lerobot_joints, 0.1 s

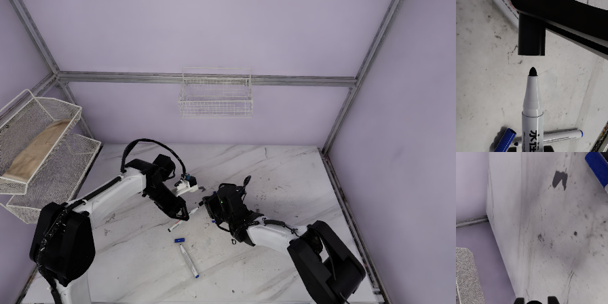R joints 37 102 55 18 -5 88, 387 6 104, 64 59 -50, -39 -32 -87, 13. L joints -21 113 92 -66 32 20, 326 80 105, -17 -51 -84, -63 -60 49, 12. Camera -43 -49 823, 68 -3 -73, -1 -100 2
{"right_j1.pos": 36.8, "right_j2.pos": 102.4, "right_j3.pos": 54.7, "right_j4.pos": 18.2, "right_j5.pos": -5.0, "right_j6.pos": 88.4, "right_grip.pos": 14, "left_j1.pos": -21.4, "left_j2.pos": 112.6, "left_j3.pos": 91.9, "left_j4.pos": -66.5, "left_j5.pos": 32.4, "left_j6.pos": 19.7, "left_grip.pos": 13}

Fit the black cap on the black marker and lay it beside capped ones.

{"right_j1.pos": 36.7, "right_j2.pos": 102.3, "right_j3.pos": 54.9, "right_j4.pos": 16.7, "right_j5.pos": -4.7, "right_j6.pos": 88.3, "right_grip.pos": 0, "left_j1.pos": -21.4, "left_j2.pos": 112.6, "left_j3.pos": 91.9, "left_j4.pos": -66.5, "left_j5.pos": 32.4, "left_j6.pos": 19.7, "left_grip.pos": 0}
